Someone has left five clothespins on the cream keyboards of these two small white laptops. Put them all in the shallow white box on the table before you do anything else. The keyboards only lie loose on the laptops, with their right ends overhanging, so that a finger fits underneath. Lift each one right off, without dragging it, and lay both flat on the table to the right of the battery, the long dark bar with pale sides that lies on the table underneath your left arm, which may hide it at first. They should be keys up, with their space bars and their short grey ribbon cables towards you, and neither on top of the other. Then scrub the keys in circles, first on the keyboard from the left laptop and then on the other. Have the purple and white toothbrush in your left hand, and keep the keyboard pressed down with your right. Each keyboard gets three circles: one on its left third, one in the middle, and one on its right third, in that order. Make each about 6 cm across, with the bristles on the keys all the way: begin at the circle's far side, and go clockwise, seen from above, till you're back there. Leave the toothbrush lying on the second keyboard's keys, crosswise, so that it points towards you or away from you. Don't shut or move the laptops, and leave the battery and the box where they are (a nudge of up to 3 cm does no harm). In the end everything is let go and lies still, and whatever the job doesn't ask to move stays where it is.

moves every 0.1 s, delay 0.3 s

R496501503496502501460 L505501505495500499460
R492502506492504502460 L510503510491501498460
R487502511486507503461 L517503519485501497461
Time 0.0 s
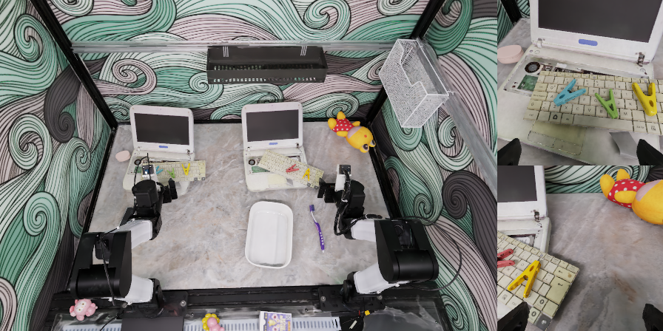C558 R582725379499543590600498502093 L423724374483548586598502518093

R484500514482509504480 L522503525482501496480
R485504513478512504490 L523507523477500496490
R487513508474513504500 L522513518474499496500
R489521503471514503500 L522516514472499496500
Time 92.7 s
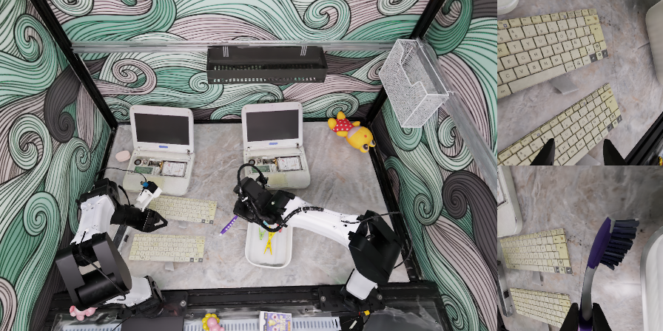C558 R495720345458584534582551476012 L437720334560578515575450458039

R468507514506511511490 L531497499497510485500
R473507511505508509490 L525496498496508488500
R476505511505508508490 L520495498497506490500
R478502511505507508490 L516493498497505491500
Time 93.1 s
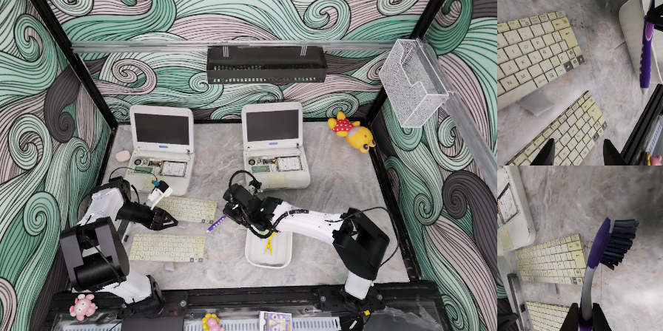C558 R487723347455579541575559469012 L445722335571570506564440452039

R478502510505507508490 L516494496497504491500
R480504508505506507490 L515495496496504492500
R482505508504505506490 L514495495496504492500
R482504508504505506490 L514495495496504492500
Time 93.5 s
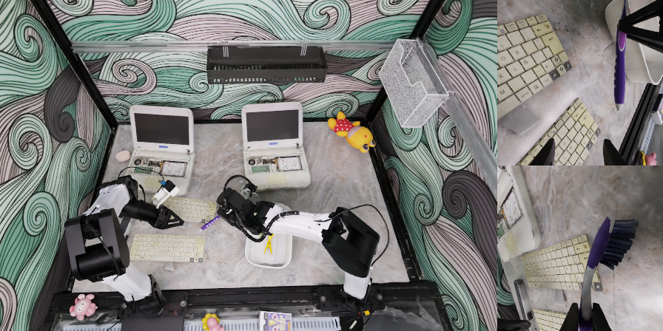C558 R482725348454577545571562466012 L449723336575566501557436449039

R482504508504505506490 L513494495496503492500
R483504507504504505490 L513494495496503493500
R486503507504504505490 L511493495497502494500
R489502507503503504490 L509493495497502494500
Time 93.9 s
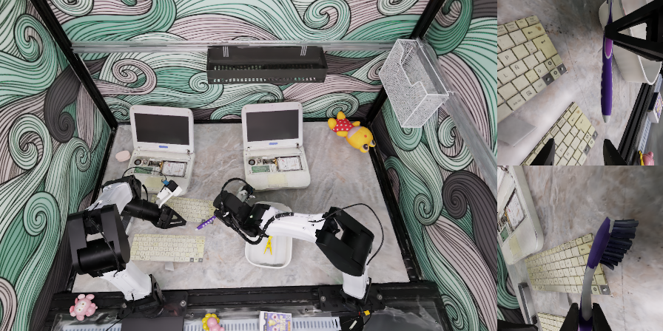C558 R479727348454575548568565465012 L451724336577564499554434448039

R490501507503503504490 L508494495497502495500
R491501506503502503490 L508494495496502495500
R491501506503502503490 L508494495496501495500
R491502506503502503490 L506495496497501496500
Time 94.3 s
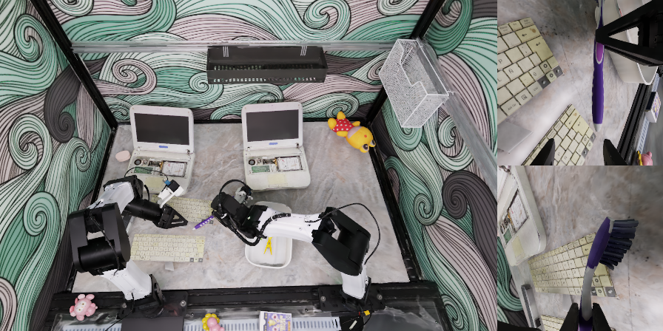C558 R478727348453574549566566464012 L452724336578562498552433447039

R492502504502501502490 L504496496498500497500
R495501502 L502498498
R497498501
R498498501
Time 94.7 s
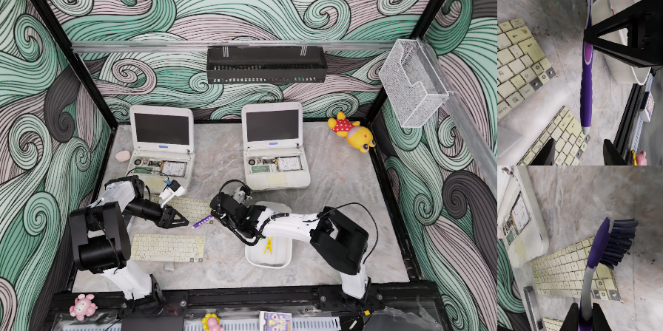C558 R476727349453572551565567464012 L454722336580560496549430448039

hold
hold
hold
hold
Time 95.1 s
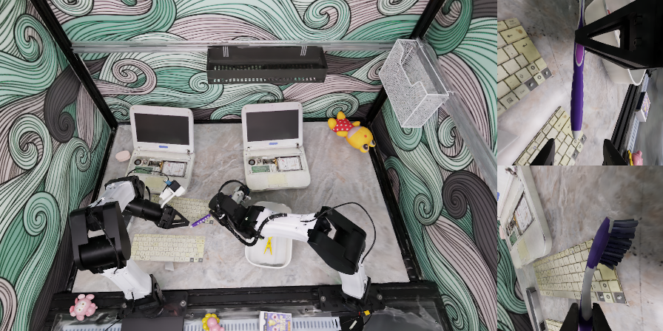C558 R475727350452571552564569465012 L454722335581558495548429449039

R501501499
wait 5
L505506499
L511511499499500500500
L516514500500499499500
L517514501
L516513503500497498500
